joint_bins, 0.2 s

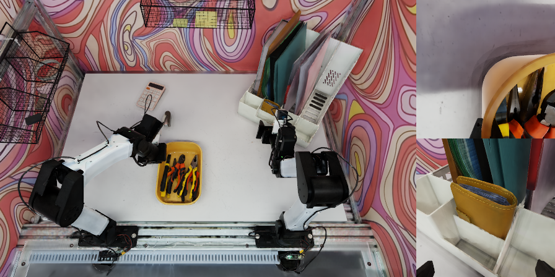R joints 1 98 26 51 1 4, 416 -299 76, 94 -1 -34, -2 -100 -5, 91. L joints -28 90 56 -42 6 -28, 273 138 53, 17 -22 -96, -2 -97 22, 5. Camera -110 -45 933, 47 0 -88, 0 -100 0

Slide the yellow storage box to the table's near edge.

128 128 128 128 128 128 255 128 129 129 128 128 129 0
